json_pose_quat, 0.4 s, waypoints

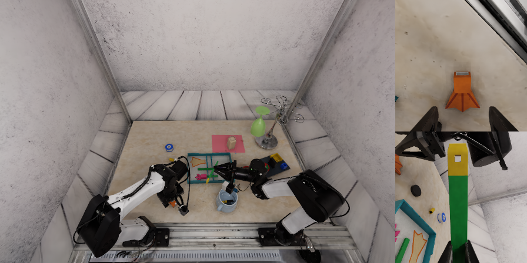R 252 -15 177, 24 97 -3, 26 -4 96, 15. L 148 196 75, 0 0 -100, -65 76 0, 54. Camera -144 76 886, 67 0 -74, 0 -100 0
{"right": {"position": [0.252, -0.015, 0.177], "rotation": [0.010, -0.179, -0.694, -0.697], "gripper": 0.015}, "left": {"position": [0.148, 0.196, 0.075], "rotation": [0.001, -0.348, 0.938, 0.001], "gripper": 0.054}}

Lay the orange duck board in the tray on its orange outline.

{"right": {"gripper": 0.000}, "left": {"position": [0.148, 0.196, 0.014], "rotation": [0.003, -0.347, 0.938, -0.002]}}
